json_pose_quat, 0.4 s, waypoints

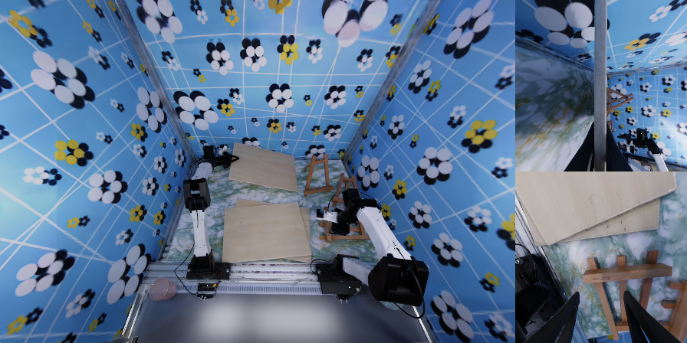R 180 -291 120, 4 20 -98, 96 -29 -2, 60. L 596 211 171, 40 -88 -26, -9 -32 94, 9. Camera -114 48 905, 64 3 -77, 1 -100 -3
{"right": {"position": [0.180, -0.291, 0.120], "rotation": [0.067, -0.800, -0.592, -0.077], "gripper": 0.060}, "left": {"position": [0.596, 0.211, 0.171], "rotation": [0.578, 0.788, 0.085, 0.194], "gripper": 0.009}}

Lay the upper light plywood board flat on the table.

{"right": {"rotation": [0.067, -0.799, -0.592, -0.078]}, "left": {"position": [0.586, 0.212, 0.133], "rotation": [0.591, 0.789, 0.108, 0.132], "gripper": 0.000}}
